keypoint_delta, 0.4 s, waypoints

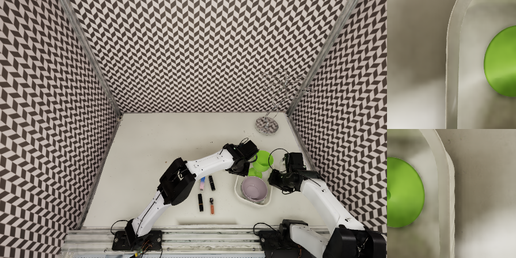R 361 810 338, -9 93 35, 90 22 -37, 31. L 213 812 395, 29 94 19, 91 -21 -36, 26. Camera 876, -1 77 63, 100 2 0

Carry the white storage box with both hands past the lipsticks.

R498507504505502498497500501 L502508505506498498499500503
